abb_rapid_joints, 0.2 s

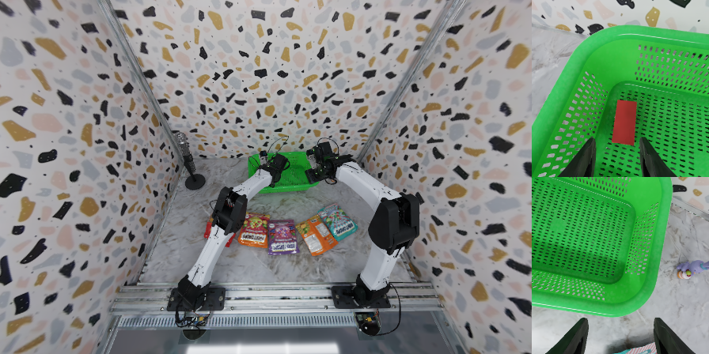R joints 19 110 96 -43 8 -4, 474 -191 164, 52 -2 -85, 29 -94 20, 56. L joints -34 146 129 -37 -38 -40, 565 65 93, 72 31 -63, 35 -93 -6, 40. Camera -57 64 791, 64 -2 -77, -1 -100 2
T_ROB_R: MoveAbsJ [18.7,110.5,96.3,-43.4,7.6,-3.8], vmax, fine, tool0;
T_ROB_R: g_MoveTo 56.4;
T_ROB_L: MoveAbsJ [-34.2,145.5,128.9,-36.9,-38.4,-39.6], vmax, fine, tool0;
T_ROB_L: g_MoveTo 40.2;

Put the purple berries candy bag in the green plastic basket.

T_ROB_R: MoveAbsJ [23.6,101.4,85.8,-38.0,13.7,-8.0], vmax, fine, tool0;
T_ROB_R: g_MoveTo 56.6;
T_ROB_L: MoveAbsJ [-34.4,132.5,114.1,-28.6,-37.5,-39.3], vmax, fine, tool0;
T_ROB_L: g_MoveTo 40.8;
